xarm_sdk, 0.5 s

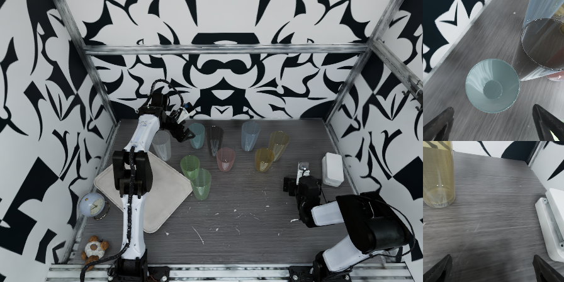R 361 -319 49, 86 -25 -45, -17 -96 22, 90. L 559 165 141, 36 -61 -70, -87 -50 -1, 90. Camera -118 66 894, 63 -1 -78, 0 -100 0
right.set_servo_cartesian([360.7, -318.7, 49.3, 154.2, -60.0, 13.0])
right.set_gripper_position(850)
left.set_servo_cartesian([558.9, 165.5, 141.5, -179.5, -45.2, -60.7])
left.set_gripper_position(850)

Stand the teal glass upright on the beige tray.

left.set_servo_cartesian([569.8, 147.8, 101.5, -179.6, -45.1, -60.5])
